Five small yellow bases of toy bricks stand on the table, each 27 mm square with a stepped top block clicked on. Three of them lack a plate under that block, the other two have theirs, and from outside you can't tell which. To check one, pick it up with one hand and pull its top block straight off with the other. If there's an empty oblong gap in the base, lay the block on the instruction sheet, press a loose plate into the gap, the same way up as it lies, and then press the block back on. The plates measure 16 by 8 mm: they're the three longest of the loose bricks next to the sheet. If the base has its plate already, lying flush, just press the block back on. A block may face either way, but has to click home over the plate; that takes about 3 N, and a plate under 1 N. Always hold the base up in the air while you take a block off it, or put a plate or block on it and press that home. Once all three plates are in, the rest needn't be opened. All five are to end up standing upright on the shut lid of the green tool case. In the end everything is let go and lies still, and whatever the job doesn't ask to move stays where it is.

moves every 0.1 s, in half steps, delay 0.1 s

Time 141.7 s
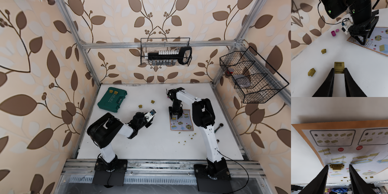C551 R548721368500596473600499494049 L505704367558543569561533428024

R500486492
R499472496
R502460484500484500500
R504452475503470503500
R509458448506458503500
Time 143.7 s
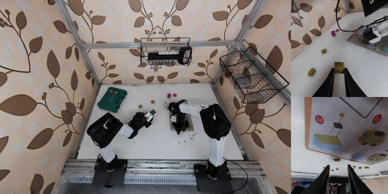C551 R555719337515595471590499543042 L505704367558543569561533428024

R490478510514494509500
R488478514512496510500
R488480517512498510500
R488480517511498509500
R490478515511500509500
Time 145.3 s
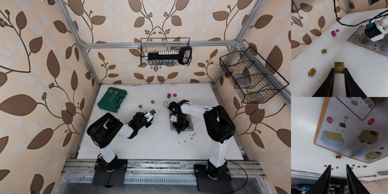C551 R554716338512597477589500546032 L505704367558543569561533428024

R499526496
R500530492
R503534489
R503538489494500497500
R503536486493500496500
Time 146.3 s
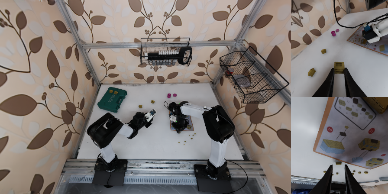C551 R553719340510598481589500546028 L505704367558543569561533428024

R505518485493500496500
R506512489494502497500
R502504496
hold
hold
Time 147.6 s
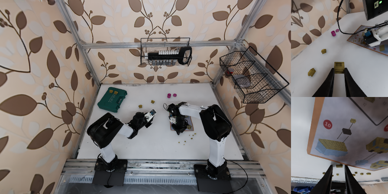C551 R554722338513596476589500546028 L505704367558543569561533428024

R495502513
R497502511
R497502511
R494502511
R494502511
R495502510
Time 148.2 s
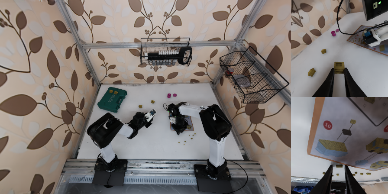C551 R554722338513596476589500546028 L505704367558543569561533428024

R496502507
R497502506
R497502506
R498500507
R498496507
R498498507
R497500506
hold
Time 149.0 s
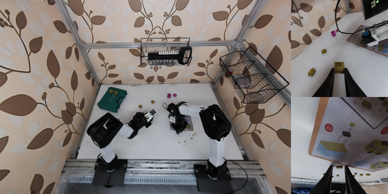C551 R553722339512597477589500546028 L505704367558543569561533428024

hold
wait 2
R500498500500498500472
R500498500500498500472
R503500497497498500488
R503498494497498500488
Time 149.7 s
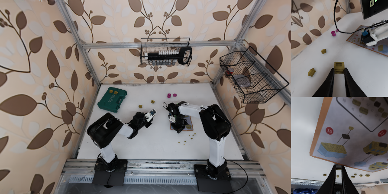C551 R553722340512597479589499546013 L505704367558543569561533428024

R503498494497498500488
R503486494498514504490
R503472494498528507490
R499460496500542511490
R496448496501550513490
R482438504504554516490
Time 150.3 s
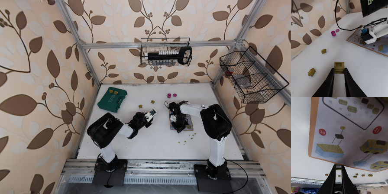C551 R553721341505597477595503533013 L505704367558543569561533428024

R467432509505554517490
R453434517502554517490
R448436521501556518490
R446436521500556517490
R449440516497558517490
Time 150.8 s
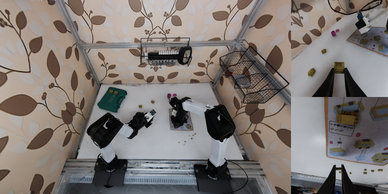C551 R545713348489598483599512502013 L505704367558543569561533428024

R447442517497558517490
R447444517497558517490
R443444521497556517490
R440444524498556518490
R440444527500556517490
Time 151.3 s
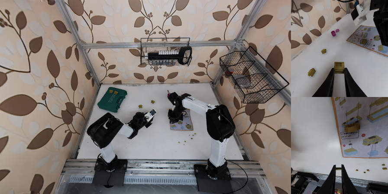C551 R536706354475596490593521469013 L505704367558543569561533428024

R441448525500556517490
R440448527500556517490
R440448529499556520490
R437448532499556520490
R434450535501556518490
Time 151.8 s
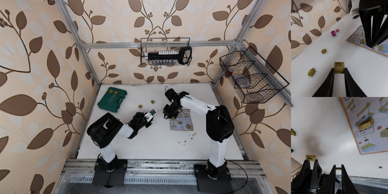C551 R526700361465594501576529442013 L505704367558543569561533428024

R428458535500542514490
R431470532498528510490
R443484527497516503490
R457490519497510500490
R470488509497508500490
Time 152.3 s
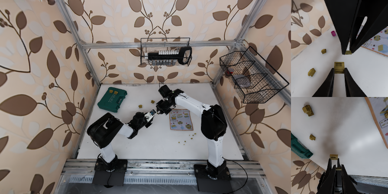C551 R512696368459591508563535430013 L505704367558543569561533428024

R482494501497506497490
R490500495497504497490
R492506494
R493506493
R493506496
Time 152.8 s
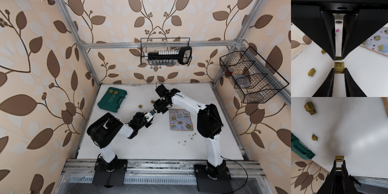C551 R509698369459591507562533429013 L505704367558543569561533428024

R494506497
R494508500
R496504498
R497500497
R497496494
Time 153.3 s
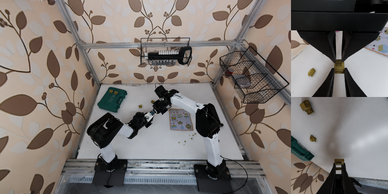C551 R508700370459591507562533429013 L505704367558543569561533428024

R499496493
R499496493
R499496493
R499496493
R503496494
R504494496
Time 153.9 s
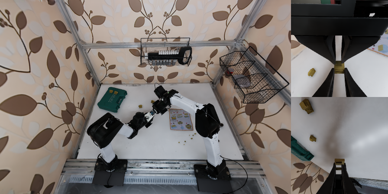C551 R508700370460591508562533429013 L505704367558543569561533428025

R504494499
R503494497
R501494499
R501494499
R501494499
R501494499
R501494499
R501494499
R500494500
R500494500
R500494500
R500494500
R500494500
R500494500
hold
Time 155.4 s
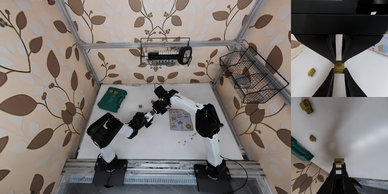C551 R508699369460591508562533429013 L505704367558543569561533428025

hold
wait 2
R500508500
R497512500
R497516503
R496514504
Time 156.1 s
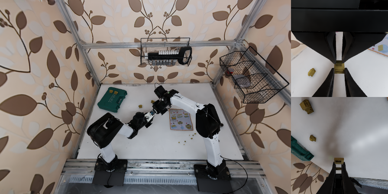C551 R508700369460591507562533429013 L505704367558543569561533428025

R496516504
R496518504
R494520505
R494522505
R494520505
R496522504
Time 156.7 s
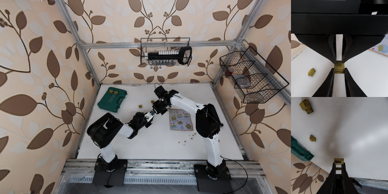C551 R508700369460591508562533429013 L505704367558543569561533428025

R496522504
R494522503
R494520503
R496520504
R496520501
R497520500
R499520499
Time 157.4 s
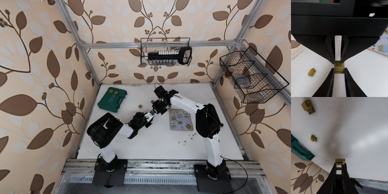C551 R508700370459591509561535429013 L505704367558543569561533428025

R500518497
R500512497
hold
hold
hold
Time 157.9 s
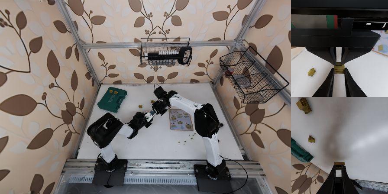C551 R507702370460591508562533429013 L505704367558543569561532428025

R501504501
R500508503
R498512504
R497516506
R496522507
R494532511497500500490 L501496501
R491550517506504495490 L503494500
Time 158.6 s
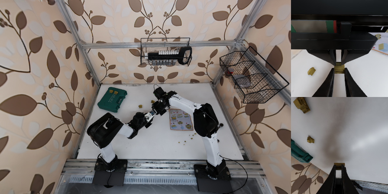C551 R507704370460591507562533429013 L504705367557544569561532428025

R488566522514508489490 L506490500503502494490
R491566525523512484490 L510482502506504492490
R496566528530516480490 L516474502507506490490
R505552531519514476490 L524462505512506486490
R512538533508512476490 L529450508515508483490
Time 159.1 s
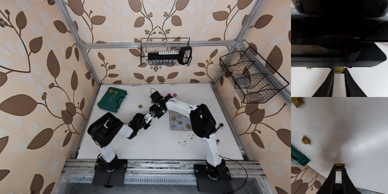C551 R503711369462592512561535429013 L500711366552552568561532428025

R522512529511510476490 L532444511516508482490
R528492521513510479490 L532448508516508485490
R535472511512508483490 L534452504515510486490
R540452504510508485490 L534452504515510486490
R535458505510508488490 L528460504512508489490
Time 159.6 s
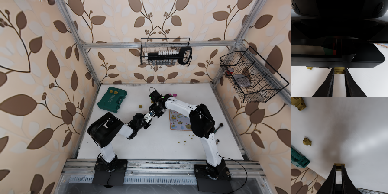C551 R504707370467594513562532428013 L502708367555547569562532429025

R524470508509506492490 L517470506509506492490
R513480507506504497490 L507480507504502496490
R507488504 L501488504
R505490506 L501490504
R505490506 L500492503
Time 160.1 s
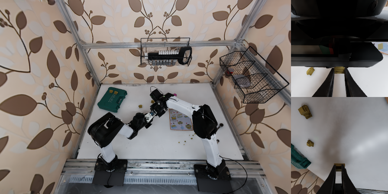C551 R507705370470594516562532428013 L505705367558544569561532428025

R505492506 L500492503
R504492504 L500494503
R504494504 L500496503
R504494504 L500496503
R504494504 L500496503
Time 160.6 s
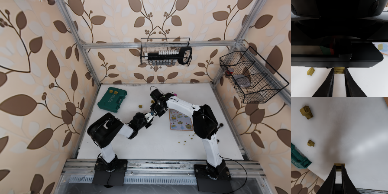C551 R507704370470594516562532428013 L505705367558544569561532428025

R504494504501500499514 L500496503
R504494504501500499506 L500496503
R504494504501500499505 L500496503
R504496504 L497498503
R504496504 L497498503
R503496506 L497498503
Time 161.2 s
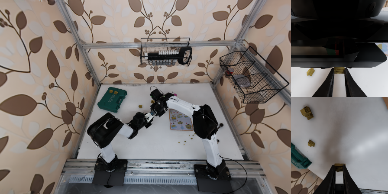C551 R507704370471594517562532428020 L505705367559544568561532427025

R503496506 L497498503
R506490503496498507500 L497498503
R508482503491494514500 L497498503
R510476502485490519500
R510470499482488522500
R519456493488488517500 L496502501
R524448488493490510500 L496512498
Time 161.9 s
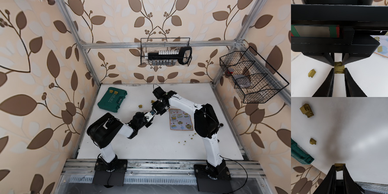C551 R508701371461591509560533427020 L506702368560540570562532428025

R539446488497492503500 L493520496494498505490
R554442490 L489524497493496507490
R567456478496482493540 L486530497493496510490
R573470464495470489540 L483542494490494512490
R575488460493458484523 L480554491485494514490
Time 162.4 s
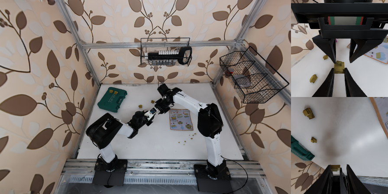C551 R516698369462592503564529429059 L507697369563533571562533429025

R570492461495452486500 L481558488484496515490
R569502474495450486500 L483558485484498515490
R568514485492448486500 L483558485484500515490
R567526495492448486500 L486554485484500515490
R565536502492446483500 L488546487487500512490
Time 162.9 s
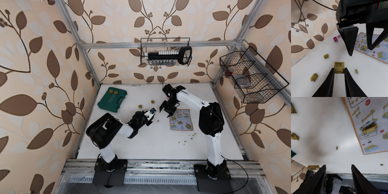C551 R527702366471595489583519448060 L506700368560538570562533429025

R566536500492446483500 L493530490491500508490
R566532503492446483500 L496514496
R565526502492450486500
R559520502492454486500
R552514500492460488500 L501496501
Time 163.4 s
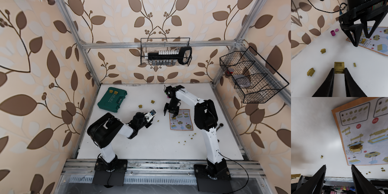C551 R538712367485596478596508472060 L505704367559543569561532428025

R537502498495472491500 L501494501
R533498497496476493500 L501494501
R530496497495480494500 L501496501
R530498499495482494500 L501496501
R530502499495484494500 L501496501
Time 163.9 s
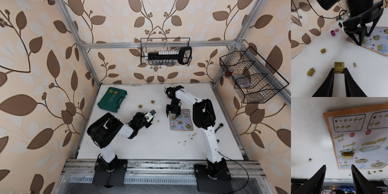C551 R542715368493596475599503486060 L505704367559543569561532428025

R530502499495484494500 L501496501
R527498499495484494500 L501496501
R527498499495484494500 L501496501
R521494499494488497500 L501496501
R518490496494492497500 L501496501
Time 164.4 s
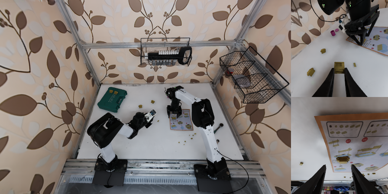C551 R545718368498596473600500494060 L505704367559543569561532428025

R514488498496496498500 L501496501
R511486497 L501496501
R511486497
R511486497
R510488496
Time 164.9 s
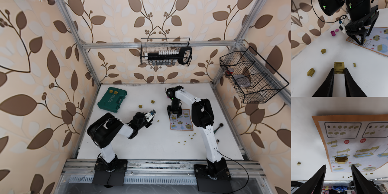C551 R546717368499596472600500495060 L505704367559543569561532428025

R507494496
R503496497
R499498499
hold
hold
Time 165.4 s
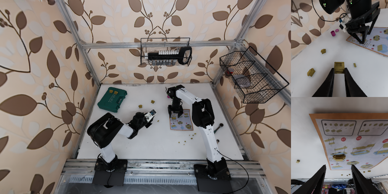C551 R547716368499596471600499496060 L505704367559543569561532428025

hold
R482492501501484501500 L473498492
R462482500504468502500 L449498484
R446484499506454503500 L429498474
R432490490506444503500 L424492472
R431500483506442503474 L433488470503506497490
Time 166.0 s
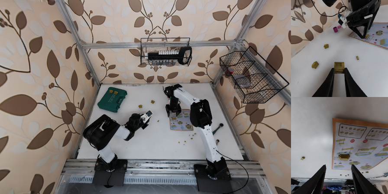C551 R540713369502597475599501513060 L494705365556544571564532430025

R435506484504444502474 L436490467503510497490
R439508488507444502486 L463494472502510496490
R437508494508444503500 L488498478500512497490
R458504496506460503500 L506502483499512499490
R458504499506462503500 L509500486499510499490
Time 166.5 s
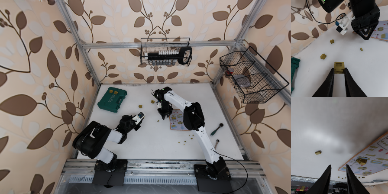C551 R528715366509598480589502546035 L485703363557542571564532430025

R463504499504466502500 L506502489499508499490
R460504499506466500500 L506502489499506499490
R470504495503474500500 L503502492
R473502492503476500500 L502500493
R479500495501480501500
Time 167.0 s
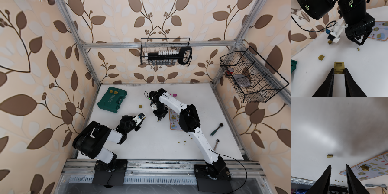C551 R522716365511598484579501562035 L486704361559542569562531428025

R477500499504482502500
R476502498504482502500
R473504495501482501500
R472504496503482503500
R476504498503484503500
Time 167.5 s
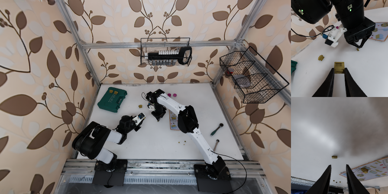C551 R518716365512598487572501569035 L486703361560541569562532428025

R485502495501488501500
R489500500501492501500
R492500500
R492502500
R493502498
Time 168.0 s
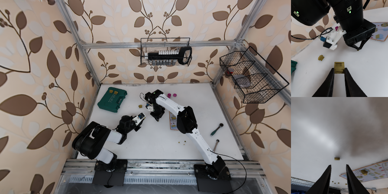C551 R517716365512598487569501572035 L486703361560541569562532428025

R493502498
R493502498
R493502498
R496502501
hold
hold
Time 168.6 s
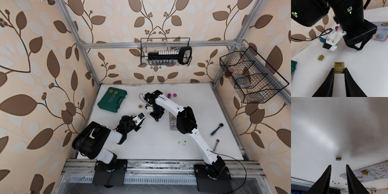C551 R516716364512598487568501573035 L486703361559542569562531428025

R498498504
R498498504
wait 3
R500510500499502499500
R500516500
R500520497
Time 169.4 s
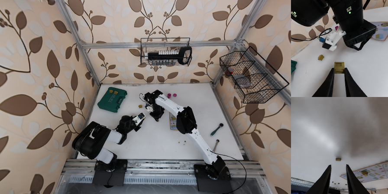C551 R516717365512598487568501573035 L486703361559542569562531428025

R500518497499502496500
R502520496
R502522496
R502520496
R502516496
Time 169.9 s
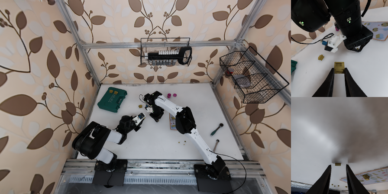C551 R516720365513598487568501573035 L486703361559542569562532428025

R502514493
R502508493
R502504493
R502506493
R503504492
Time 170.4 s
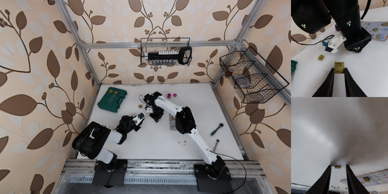C551 R516721365513598487568500573035 L486703361559542569562532428025

R503502494
R502500496
R503500497
hold
R501500499
R500498500
R500498500499502501466
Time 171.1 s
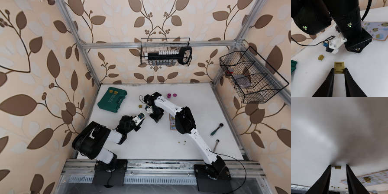C551 R516722365514598487568500573035 L486703361559542569562532428025

R500498500499502501466
R500498500499500501486
R501498501500500500488
R501498501500500500488
R501498501500500500488
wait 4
R501494499498516504490
R503488497498532507490
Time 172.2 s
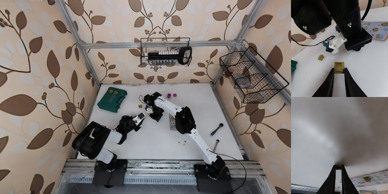C551 R516722365514598487568500573013 L486703361559542569562532428025

R502482496497546511490
R502476493497552514490
R500470494498556516490
R497464497501558518490
R492458500502558520490
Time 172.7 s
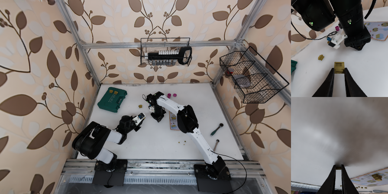C551 R518721363507598481586504550013 L486703361559542569562532428025

R487454504505558523490
R484448509508558523490
R484444512508558523490
R483438514509558524490
R485438514508558523490
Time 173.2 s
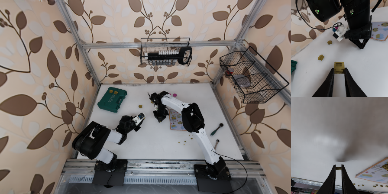C551 R519718362494598480598510518013 L486703361559542569562532428025

R487436512508558523490
R487436515508558523490
R488436514508558523490
R488436514508558523490
R488436514508558523490
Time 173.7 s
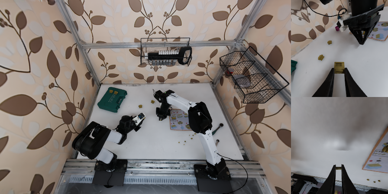C551 R520712361482597484598516487013 L486703361559542569562532428025

R488436514508558523490
R490436515508558523490 L525500509
R491436517508558520490 L551500516
R491436517508558520490 L573500525
R491436517509558521490 L580490538
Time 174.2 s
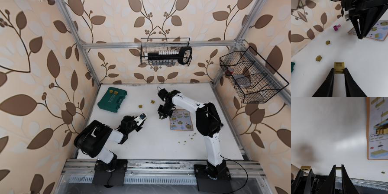C551 R520705362471595493585523452013 L492705361560544567559532426025

R487440518508558523490 L577486543504494496490
R482440522508560523490 L575486542504492496490
R461446534509544519490 L551490531502492496490
R449454537508530514490 L525494520500492497490
R445458541508518512490 L505498514500494497490
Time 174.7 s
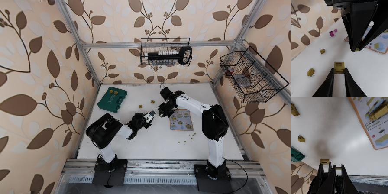C551 R518699364464593504565528429013 L505703366560542568559533427025

R445470535508510509490 L501502510
R464490520503506503490 L503500509
R476506509 L504500510
R480508508 L505498509
R481508509 L504496507
